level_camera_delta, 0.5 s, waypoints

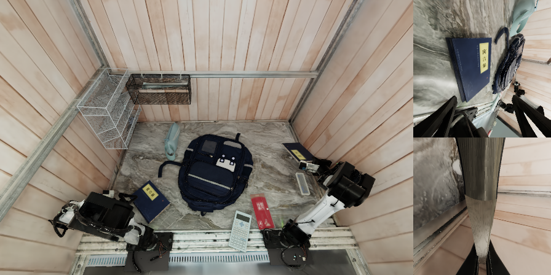R 618 835 517, 5 36 93, 5 -93 35, 9. L -346 790 244, 55 65 53, 46 -76 46, 93. Camera 888, 0 78 63, 100 0 0

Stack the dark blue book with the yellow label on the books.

R473450501504494500491 L519496550501499500501
